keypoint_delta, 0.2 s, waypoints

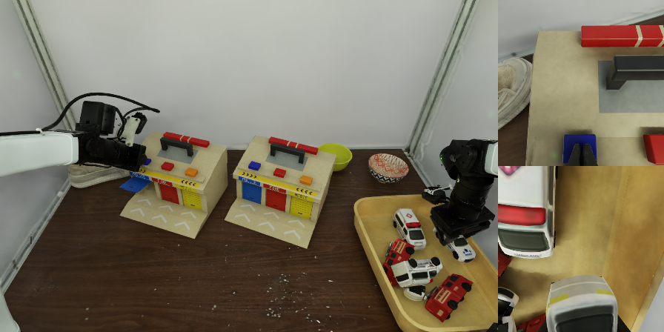R 468 586 470, 18 98 2, 96 -18 21, 38. L -282 519 678, 26 67 70, 94 0 -35, 0. Camera 669, 0 63 78, 100 0 0

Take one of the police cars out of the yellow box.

R500464501537493514463507498 L502480501505492506505492507
